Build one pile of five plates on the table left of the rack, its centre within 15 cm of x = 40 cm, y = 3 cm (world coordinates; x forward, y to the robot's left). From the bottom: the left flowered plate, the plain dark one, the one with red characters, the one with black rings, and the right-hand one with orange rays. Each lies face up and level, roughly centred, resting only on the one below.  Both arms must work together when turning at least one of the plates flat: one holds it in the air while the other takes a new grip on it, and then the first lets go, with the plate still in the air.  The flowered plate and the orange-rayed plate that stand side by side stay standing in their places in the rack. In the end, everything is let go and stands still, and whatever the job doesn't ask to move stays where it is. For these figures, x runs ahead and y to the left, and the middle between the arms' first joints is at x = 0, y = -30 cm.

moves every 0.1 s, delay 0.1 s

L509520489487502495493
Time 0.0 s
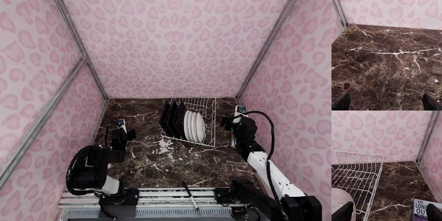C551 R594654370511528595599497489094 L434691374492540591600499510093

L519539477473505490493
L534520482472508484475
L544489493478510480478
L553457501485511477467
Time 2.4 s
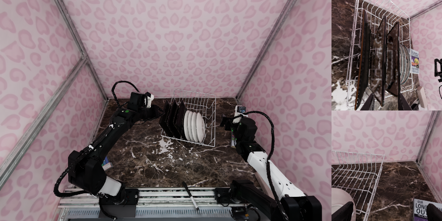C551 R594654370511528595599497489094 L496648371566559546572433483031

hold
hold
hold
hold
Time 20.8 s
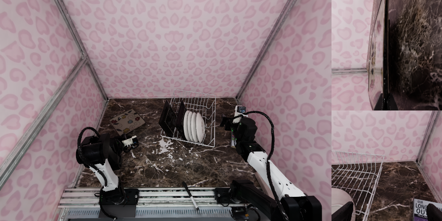C551 R594654370511528595599497489094 L430703369502535594519592465006

L505491498505502501540
L505491498505502501540
L505497496502501500528
L505508492497501499500
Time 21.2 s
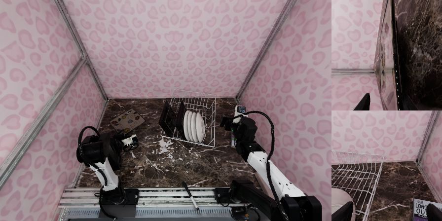C551 R594654370511528595599497489094 L430697371502526597517595474044

L504514491494501499500
L503516491493500499500
L502516493493500499500
L498515498491500497500
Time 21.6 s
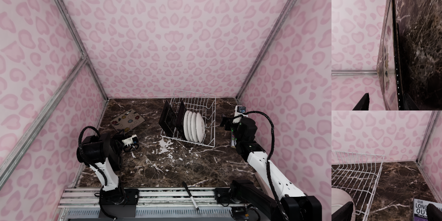C551 R594654370511528595599497489094 L431697370504526597517595474045

L494514502490499496500
L489512510486500492500
L485508517484500489500
L488508514482500486500
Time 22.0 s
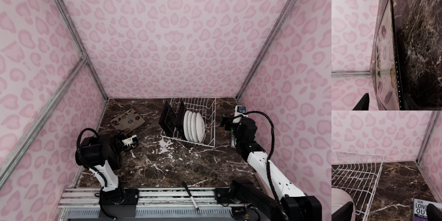C551 R594654370511528595599497489094 L429699372505533594521592466045

L496513504479501485500
L507518490479501486500
L511516483481501488500
L515502480485500490500
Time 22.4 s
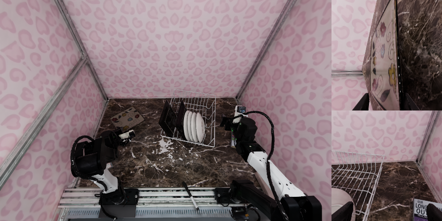C551 R594654370511528595599497489094 L428698374509544589530584456045

L517490480488500490500
L526485482483498483496
L532485485477495476500
L538500480461489464492
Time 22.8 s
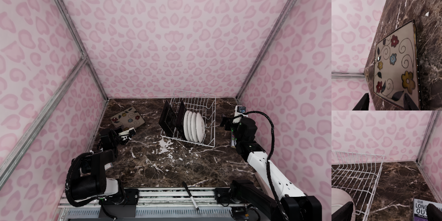C551 R594654370511528595599497489094 L437682373517542589541579455042

L540519470446482455494
L539523473443481455492
L539517477446481458494
L540505485452482462492
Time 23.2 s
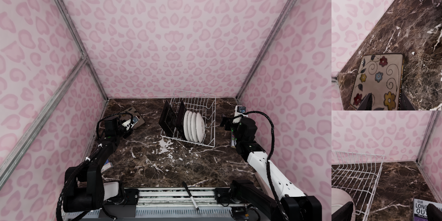C551 R594654370511528595599497489094 L448676374528559576569543441035

L541496490456483464495
L543489493457484465500
L544487495458484466500
L546485496458485467500
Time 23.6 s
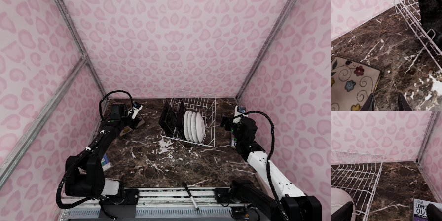C551 R594654370511528595599497489094 L463666380542566563583500445031

L546485496458485467500
L546485498458486469500
L545485500459487470500
L542490501462490474500
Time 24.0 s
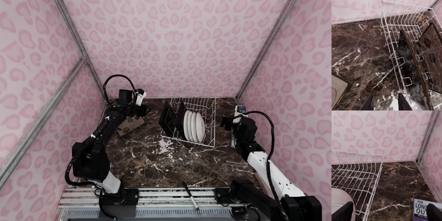C551 R594654370511528595599497489094 L480653388559563550581455461031

L538495502466492478500
L527504498471495484500
L518510495476497490500
L508514490480498495500
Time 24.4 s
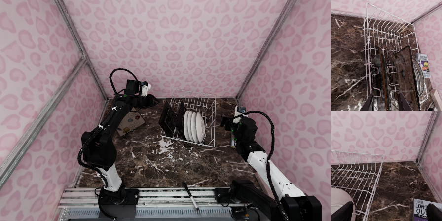C551 R594654370511528595599497489094 L489649392567559544573437473031

L503514488484499498500
L500514487486500500500
L500515487488501501500
L499515488489501502500
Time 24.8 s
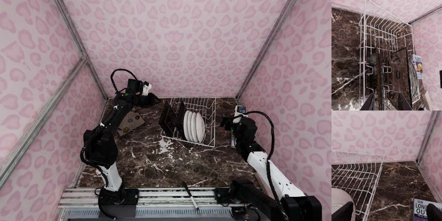C551 R594654370511528595599497489094 L490648392569559543571434477031

L499515488489501502500
L499515488490501502500
L499513489491501502500
L499510490493501502500
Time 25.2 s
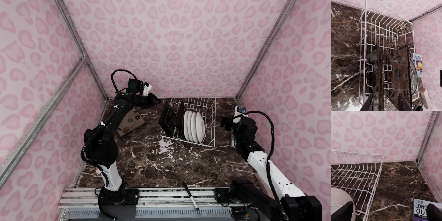C551 R594654370511528595599497489094 L490651391568562539572433480031

L499507493495501501500
L499504495497501501500
L499502498
hold
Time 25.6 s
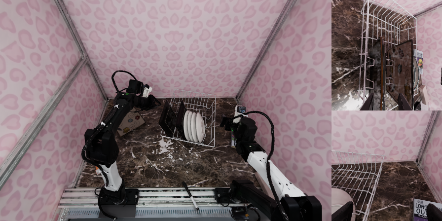C551 R594654370511528595599497489094 L490652389568564536572433484031

hold
hold
hold
L502503501
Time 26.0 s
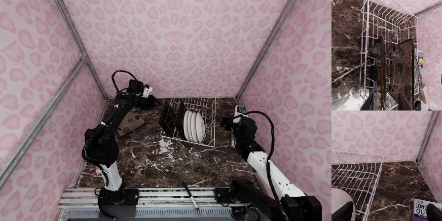C551 R594654370511528595599497489094 L490652389568564535572433483031

L505507501
L510516501
L516525501500501501500
L518532500
L518531501
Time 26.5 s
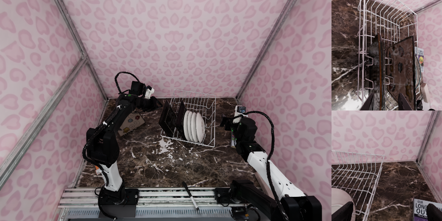C551 R594654370511528595599497489094 L496658387569565532572433480031

L516529502501497501500
L515525503501496501500
L511520504501496501500
L507515505501495500500
